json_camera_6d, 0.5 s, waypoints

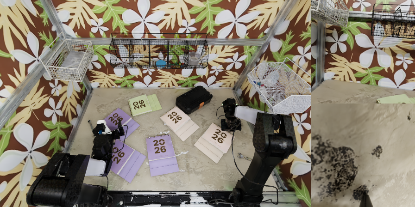R 464 169 868, 37 56 74, 90 -3 -43, 0. L -245 106 760, -11 -69 72, 99 -13 3, 96. Camera 795, 0 -63 -78
{"right": {"position": [0.464, 0.169, 0.868], "rotation": [0.217, -0.828, 0.518, 0.902, -0.033, -0.431], "gripper": 0.000}, "left": {"position": [-0.245, 0.106, 0.760], "rotation": [-0.076, -0.716, -0.694, 0.991, -0.134, 0.029], "gripper": 0.096}}

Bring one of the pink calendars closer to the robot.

{"right": {"position": [0.413, 0.217, 0.826], "rotation": [0.216, -0.825, 0.522, 0.915, -0.015, -0.403], "gripper": 0.000}, "left": {"position": [-0.245, 0.106, 0.760], "rotation": [-0.076, -0.716, -0.694, 0.991, -0.134, 0.029], "gripper": 0.096}}
